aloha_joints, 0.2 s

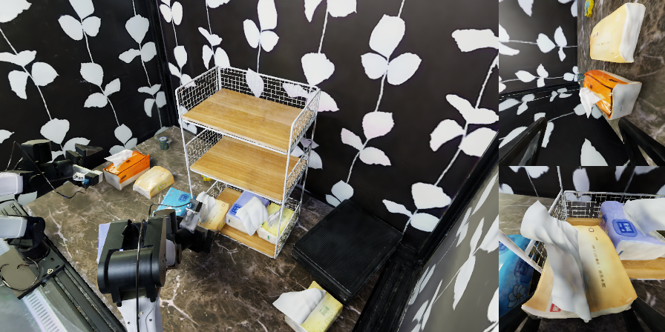R joints 49 115 49 32 31 18, 377 -20 40, 86 16 -48, 19 -98 2, 95. L joints 32 51 16 10 28 102, 286 396 147, 93 5 -37, -37 -2 -93, 95. Camera 7 -513 800, 59 49 -64, 64 -77 0
[0.563, 0.888, 0.278, 0.178, 0.487, 1.786, 1.00, 0.859, 2.016, 0.858, 0.566, 0.548, 0.323, 0.99]

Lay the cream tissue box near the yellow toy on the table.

[0.563, 0.888, 0.278, 0.178, 0.487, 1.786, 1.00, 0.860, 2.018, 0.853, 0.584, 0.551, 0.318, 1.00]
